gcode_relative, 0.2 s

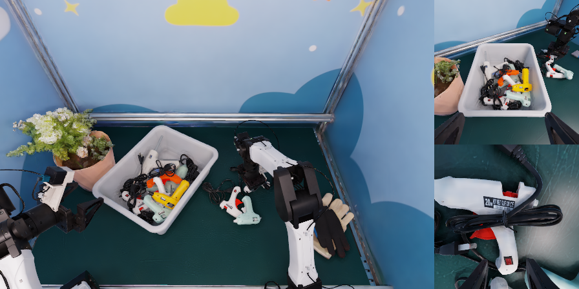R 395 -198 42, 5 -11 -99, -89 -45 0, 45. L 188 275 324, 79 -45 -43, -50 -87 1, 91. Camera -136 -52 895, 65 -1 -76, 0 -100 1

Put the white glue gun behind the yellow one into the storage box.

T1 G91 G1 X2.7 Y0.6 Z-1.6 A-0.1 B-0.2 C-0.1 S43.3
T2 G91 G1 X0.0 Y0.0 Z0.0 A0.0 B0.0 C0.0 S91.6
